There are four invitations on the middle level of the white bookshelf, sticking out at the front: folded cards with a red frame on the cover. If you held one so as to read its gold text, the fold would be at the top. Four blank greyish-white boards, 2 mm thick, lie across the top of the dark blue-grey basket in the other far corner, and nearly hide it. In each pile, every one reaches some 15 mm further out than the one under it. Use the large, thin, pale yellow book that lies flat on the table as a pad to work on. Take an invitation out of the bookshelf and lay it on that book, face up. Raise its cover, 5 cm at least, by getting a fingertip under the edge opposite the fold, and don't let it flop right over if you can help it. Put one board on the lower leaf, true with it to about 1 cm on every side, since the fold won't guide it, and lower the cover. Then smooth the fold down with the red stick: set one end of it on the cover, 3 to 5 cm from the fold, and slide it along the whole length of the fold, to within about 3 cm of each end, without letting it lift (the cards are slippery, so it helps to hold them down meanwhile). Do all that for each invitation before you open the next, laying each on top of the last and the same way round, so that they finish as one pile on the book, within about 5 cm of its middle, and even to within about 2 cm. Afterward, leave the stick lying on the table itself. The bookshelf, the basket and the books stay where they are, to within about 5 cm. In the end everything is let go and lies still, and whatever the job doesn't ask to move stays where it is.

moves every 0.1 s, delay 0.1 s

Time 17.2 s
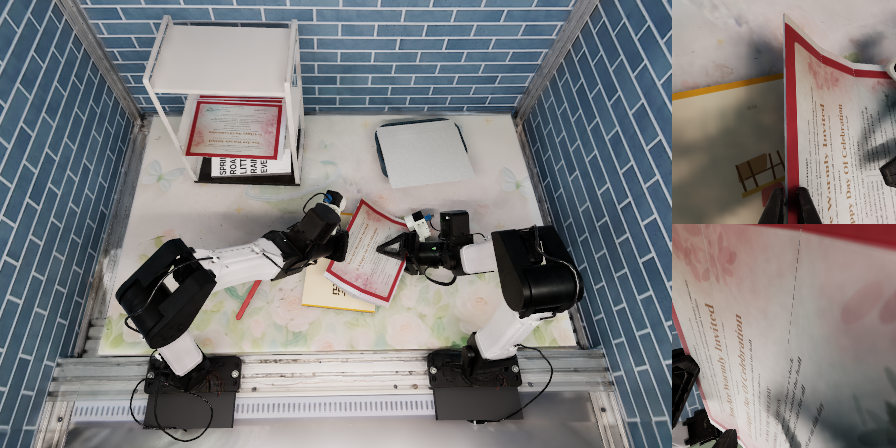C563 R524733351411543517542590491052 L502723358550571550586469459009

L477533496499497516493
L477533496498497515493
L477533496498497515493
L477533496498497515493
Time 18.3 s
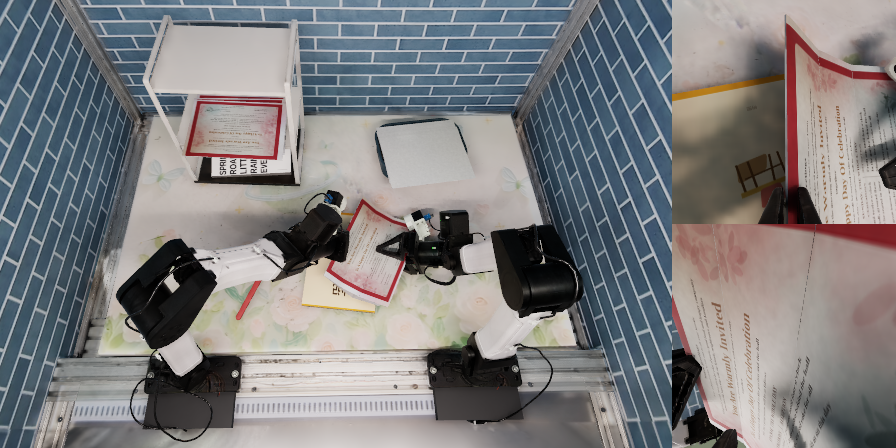C563 R523733351411543517542590492052 L502723358551570550586467460008

L495499498491496480493
L494498497490495476494
R501502498 L494496497490495475494
R501502498 L494495497490495473495
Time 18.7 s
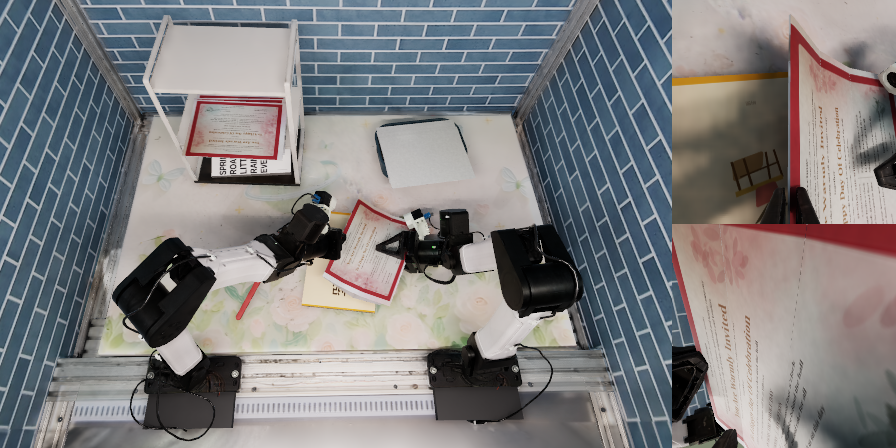C563 R523732352411542517542591493052 L501725358560565547580450467007

R501502498 L493493498490494473495
R501502498 L492492499490494472496
R501502498 L490492501491493472497
R501502498 L489494502491492472500
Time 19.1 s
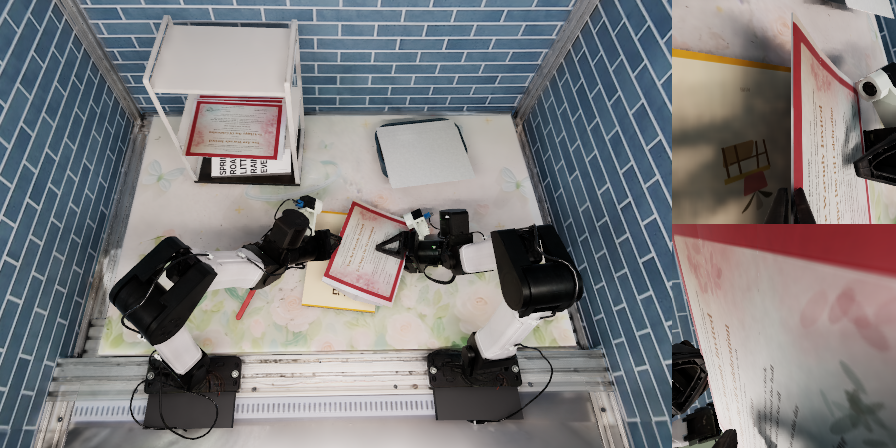C563 R523732352411542517542591493052 L498725356573553543566429477004

R501502498 L488495503492491472500
R501502498 L492491504495493478500
R501502498 L493488506497493480499
R501502499 L492487507499493481499
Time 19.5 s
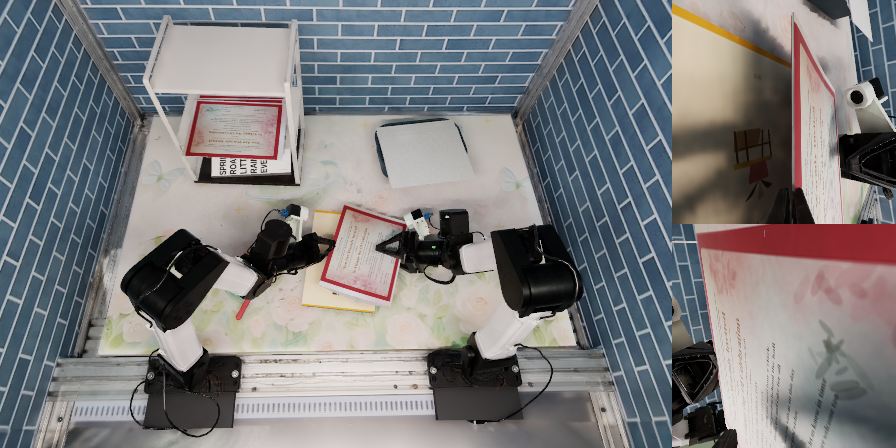C563 R523732352411542517542591493052 L495727355580541544550414490003

R501502499 L490489507499492481499
R501502499 L491488507500493484499
R501502499 L491486507501493484499
L490485508501493483499
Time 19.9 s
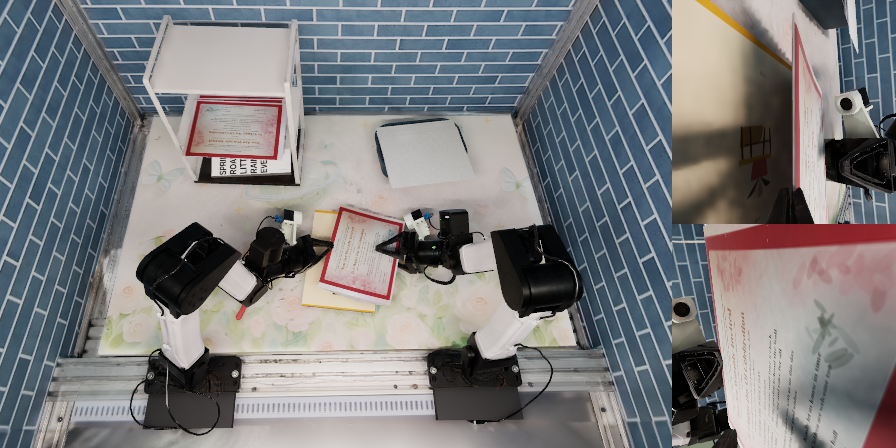C563 R523733351411542517542591492052 L494728355583533546539408495002

L490486507501493485499
L492485507502495489499
L494482507504496492499
L495483507504497494499
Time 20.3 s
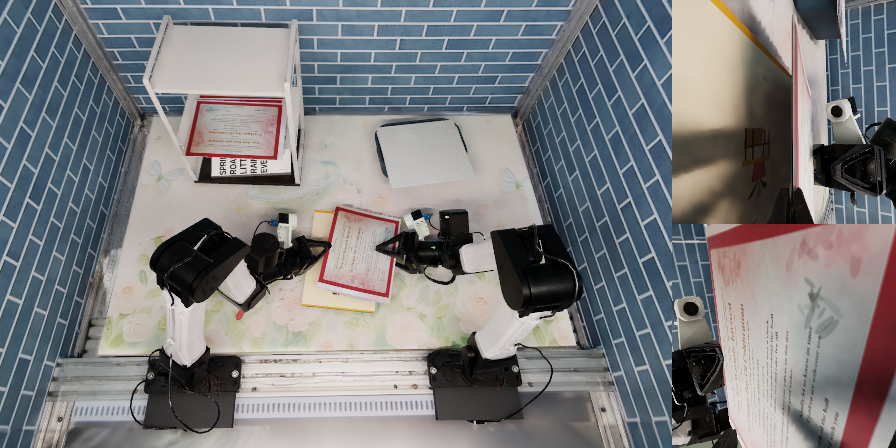C563 R523733351411543516542591492052 L493729356583527548532405498002

L495487505503497495499
L495488505503497495499
L496490504503497496499
L497493503502498498499
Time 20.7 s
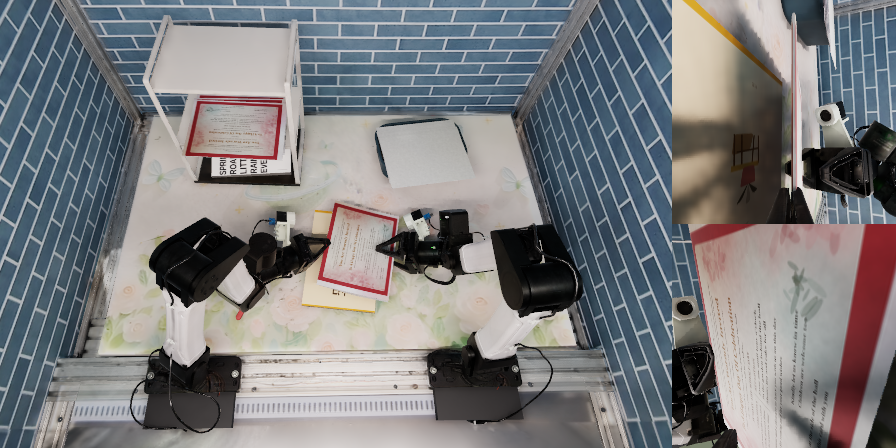C563 R523733351411543516542590492052 L492726357583523550528404497002

L498496502
L499498501
hold
hold
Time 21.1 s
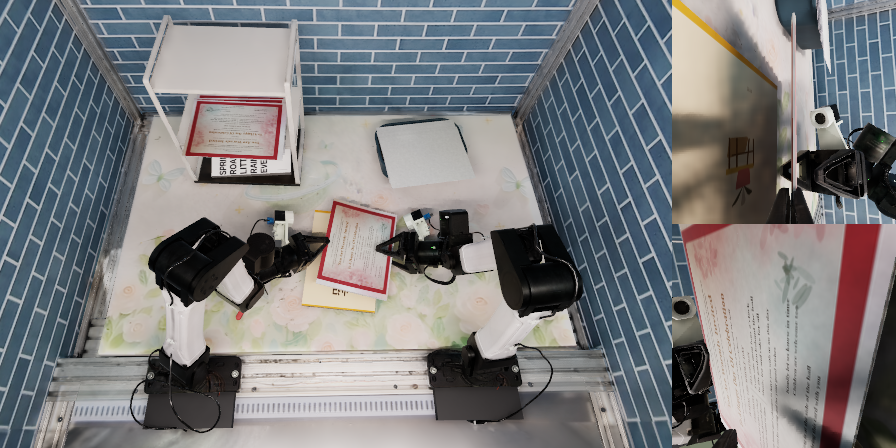C563 R523733351411543516542590492052 L492726357583522551528404497002

hold
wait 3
L500499500501500500514
L500500500500500500514
L500500499500500500511
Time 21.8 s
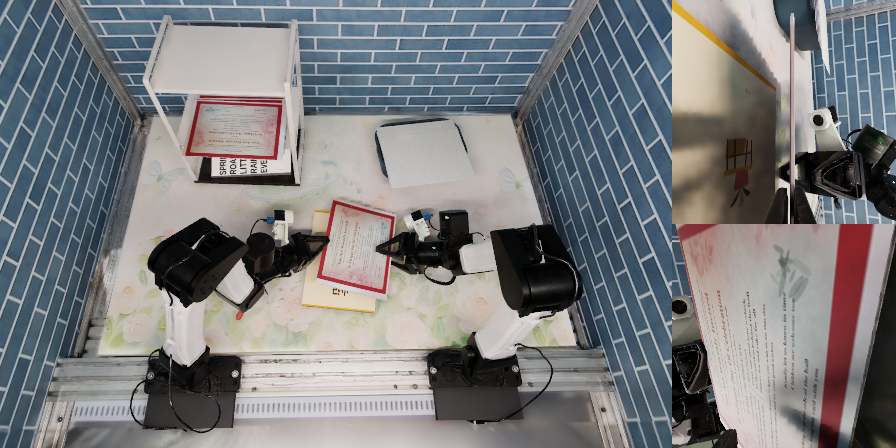C563 R523733351411543516542590492052 L491725357583522551527404496014

hold
hold
hold
L501502500502500504500
L501505500503499508500
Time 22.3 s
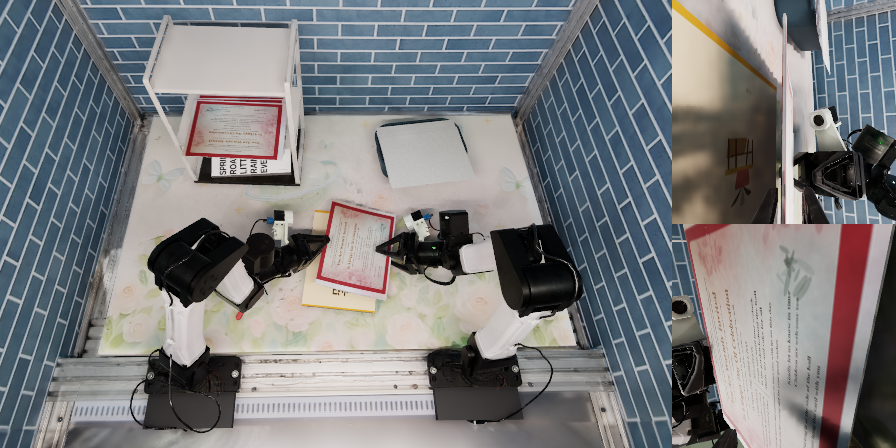C563 R523733351411543516542590492052 L491725357583522551528404496015

L501509500504499515505
L501515499505499520505
L501520498505499525506
L501524499504499528500
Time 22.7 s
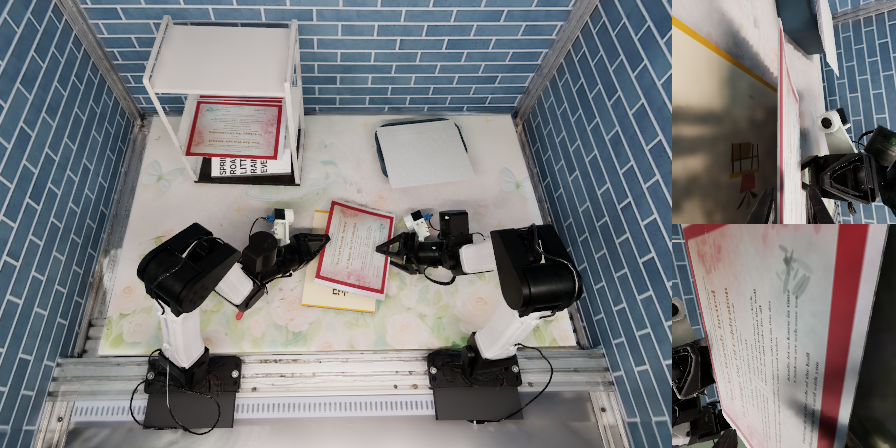C563 R523733351411543516542590492052 L491725357579528554538408492020

L500526500503500529506
L499526500503501530500
L498526499501501528500
L497524497500502525500
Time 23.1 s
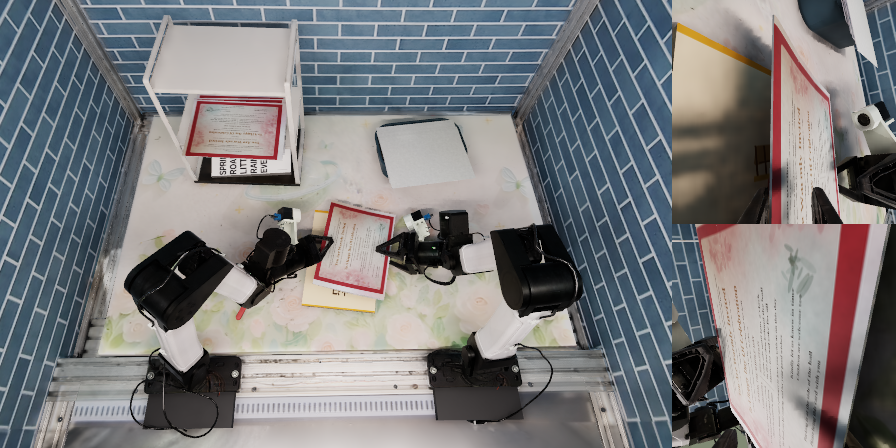C563 R523733351411543516542590492052 L492729357571543556559420488026

L497519497499502518500
L497514498499502512500
L494509500500500508500
L491505502502500506500
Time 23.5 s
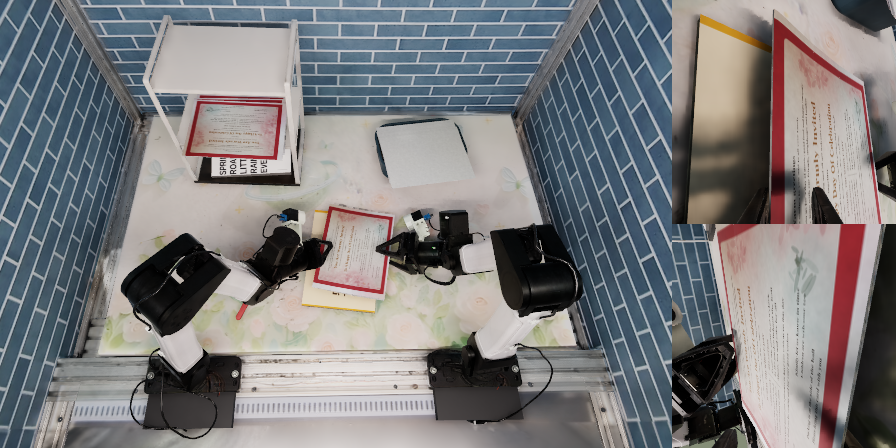C563 R523733351411543516542590492052 L491734357564554555570430487026

L486502504503499505500
L482502503503499506500
L485503503502499505500
L488498503501500508500
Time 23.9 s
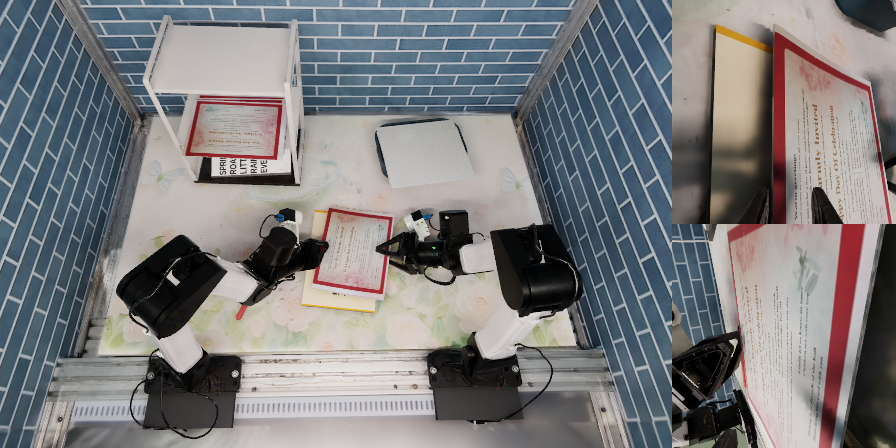C563 R523733351411543516542590492052 L487733357561554558573433485026

L490494501500501512500
L489490501499501514500
L490488503499501516500
L491498501498501513500
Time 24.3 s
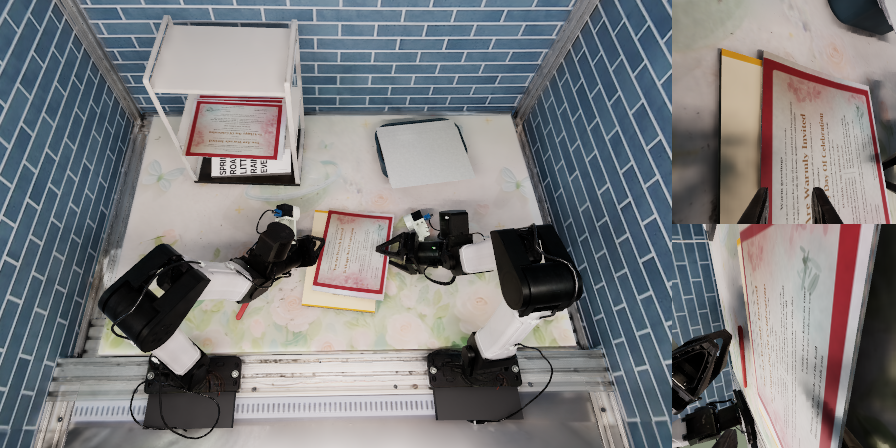C563 R523733351411543516542590492052 L486727358558557559577439483026

L491509498496501511500
L493515496495500509500
L495511498496500506500
L497507500498500504500
